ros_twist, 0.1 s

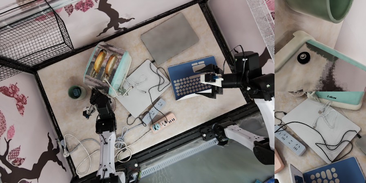R 303 -208 282, 32 69 -64, 90 -43 -2, 93. L 467 252 114, 78 20 -59, 53 28 80, 29. Camera 327 70 959, 7 -3 -100, -39 -92 0

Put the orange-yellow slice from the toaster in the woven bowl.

right_twist: {linear: {x: 0.000, y: 0.000, z: 0.000}, angular: {x: 0.00, y: 0.00, z: 0.00}}
right_gripper: {position: 0.092}
left_twist: {linear: {x: 0.004, y: 0.006, z: 0.002}, angular: {x: 0.10, y: -0.06, z: -0.12}}
left_gripper: {position: 0.022}
